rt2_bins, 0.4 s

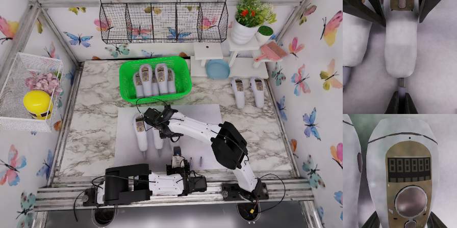R 279 7 47, 23 -19 -95, 4 -98 20, 56. L 156 -5 22, 81 4 -59, 5 -100 1, 9. Camera -39 40 894, 44 -3 -90, -3 -100 2

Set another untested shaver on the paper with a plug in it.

0 130 128 128 128 128 128 214 127 128 129 128 128 128 255
